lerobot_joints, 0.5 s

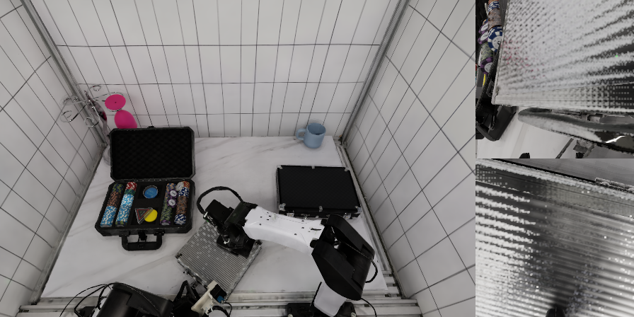R joints 55 95 64 -52 0 80, 178 -48 79, 7 8 -99, -42 -90 -10, 0. L joints -108 120 56 -75 -53 -82, 75 91 47, 89 19 -41, -27 -51 -82, 29. Camera -126 -59 881, 65 -1 -76, -1 -100 -1
{"right_j1.pos": 55.2, "right_j2.pos": 95.0, "right_j3.pos": 64.4, "right_j4.pos": -52.5, "right_j5.pos": -0.4, "right_j6.pos": 79.9, "right_grip.pos": 0, "left_j1.pos": -107.8, "left_j2.pos": 120.3, "left_j3.pos": 55.7, "left_j4.pos": -75.0, "left_j5.pos": -52.7, "left_j6.pos": -81.5, "left_grip.pos": 31}

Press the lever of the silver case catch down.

{"right_j1.pos": 55.3, "right_j2.pos": 97.7, "right_j3.pos": 62.1, "right_j4.pos": -52.9, "right_j5.pos": -0.8, "right_j6.pos": 79.2, "right_grip.pos": 0, "left_j1.pos": -107.5, "left_j2.pos": 117.7, "left_j3.pos": 53.4, "left_j4.pos": -67.5, "left_j5.pos": -52.9, "left_j6.pos": -100.7, "left_grip.pos": 30}
